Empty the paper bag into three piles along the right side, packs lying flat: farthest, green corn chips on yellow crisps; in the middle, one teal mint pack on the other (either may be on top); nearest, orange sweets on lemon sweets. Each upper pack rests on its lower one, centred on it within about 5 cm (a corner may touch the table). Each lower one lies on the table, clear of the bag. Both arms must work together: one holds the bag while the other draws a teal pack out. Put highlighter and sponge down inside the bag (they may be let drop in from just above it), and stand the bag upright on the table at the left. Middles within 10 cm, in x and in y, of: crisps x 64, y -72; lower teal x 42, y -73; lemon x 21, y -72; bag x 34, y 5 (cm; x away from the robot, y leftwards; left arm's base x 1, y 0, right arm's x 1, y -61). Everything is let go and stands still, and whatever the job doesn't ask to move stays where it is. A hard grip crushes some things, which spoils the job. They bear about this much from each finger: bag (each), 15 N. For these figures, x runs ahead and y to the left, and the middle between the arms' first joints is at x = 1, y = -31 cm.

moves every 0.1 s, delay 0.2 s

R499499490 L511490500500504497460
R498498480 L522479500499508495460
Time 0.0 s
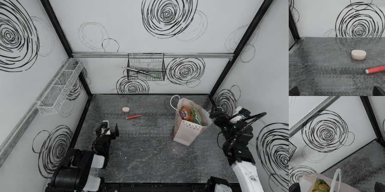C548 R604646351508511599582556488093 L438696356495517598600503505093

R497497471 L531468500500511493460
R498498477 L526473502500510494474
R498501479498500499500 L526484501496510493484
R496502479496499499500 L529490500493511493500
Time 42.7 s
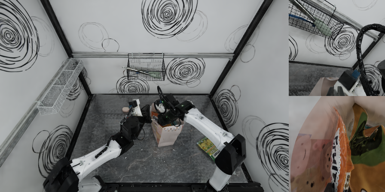C548 R523678353462590522584525548012 L504645358541500591580452464005

R515432497514507504500
R514420496517506509500
R510426497515505511500 L497501501
R508422496517504512500 L496502502499497499500
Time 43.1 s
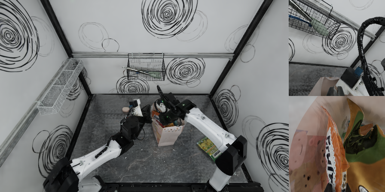C548 R527674352469591526587516546012 L505645357544499590579453461005

R507420494517503513500 L495502502499496500500
R507414492519502514500 L495502502499496500500
R507424494517503514500 L495502503499496500500
R508418493519503514500 L495502503499497500500
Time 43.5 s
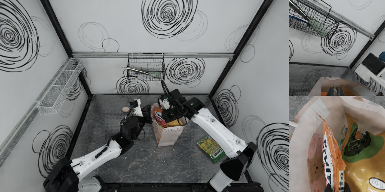C548 R529660351466587535587515548011 L506644357545499589578453460005

R510413491521504515500 L495502503499497500500
R509424492518504513500 L496502503
R513419489521505514500 L496501502
R521425482524506508500 L497501502
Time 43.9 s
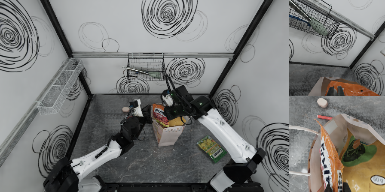C548 R528649351461581543585515550011 L505645357544499590579452461005

R529428476527507502500 L498501501
R538431473530509497500
R546439473529511494500 L498500502
R547448474527512494500
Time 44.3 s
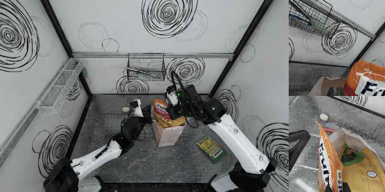C548 R531635347461572557586506551011 L505645356544499590579452462005

R546455476525512493500
R536462483520510498500
R538462484520510499500
R542461483521510498500
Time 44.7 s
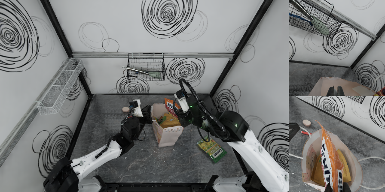C548 R542626339476562574587481545011 L505645357543500590579452462005

R537463483519509500500
R542463482519509500500
R547465482520511499500
R541471484517510500500
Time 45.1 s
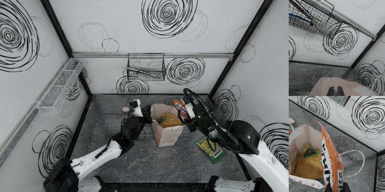C548 R551622334487554583585464537011 L505645357543500590579452463005

R543477485515510497500
R546484488514511494500
R539486490512510496500
R544495491509512492500
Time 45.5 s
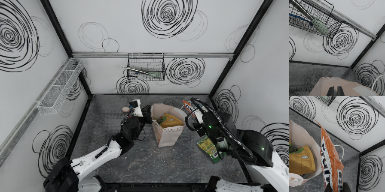C548 R560620330497545589582450528011 L505645357543500590579452462005

R549504494507515488500
R547505495506516489500
R551513495503518486500
R555520495501520483500 L500499500500500499507
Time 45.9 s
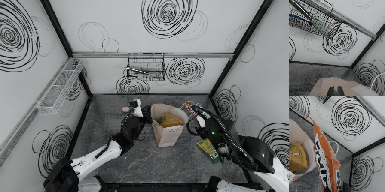C548 R564623330501540591578442525012 L505645357543500590579453462005

R557525495500521482500
R558533495496523480500
R560539495493524477500
R560544495492525475500
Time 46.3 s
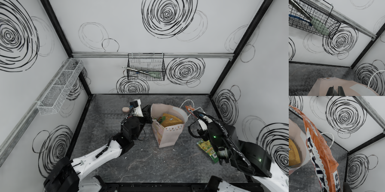C548 R570628330506537593576438520013 L505645357543499590579453462006

R556538493494524479507 L502499498
R547527493498521486500 L503498497
R544529492497520488500 L502498497
R541525491496518489500 L502499497
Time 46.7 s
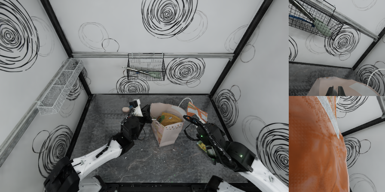C548 R579644331528543586562424518013 L504645358541499591580453464006

R540532490492518487500 L502499497499502499507
R533538489490516488500 L503499497
R529547490488515489500 L503498497
R524537490490512492500 L502498497
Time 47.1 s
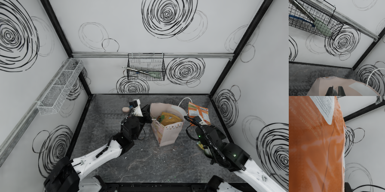C548 R588651331544540580557418509014 L504645358541500591580453464007

R528538487489514490500 L501499498
R532543484486516487507 L501499498
R525550484484513488500 L501499498
R522546484488513490500
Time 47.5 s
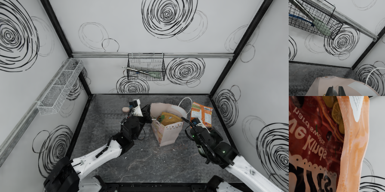C548 R593661331557539572550414507016 L504645358542500591579451463007

R519526487500514495500
R518512490508514497500
R515505493510512498500
R514502493510511498500
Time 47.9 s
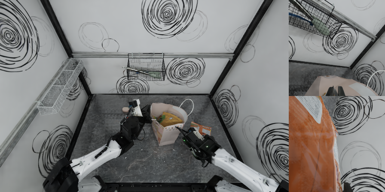C548 R598681327570543556535410526015 L505645357543500590578450463006

R512499494511509498500
R511498494511508497500
R510497494510508497500
R508495495511507498500
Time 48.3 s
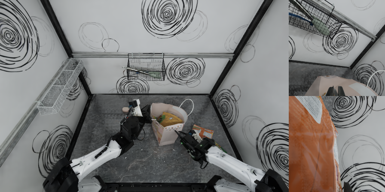C548 R601687326577539551530408526015 L505645357543500590578450463006

R507493496511506498500
R508493495510505498500
R508493496509505498500
R507493497509505498500
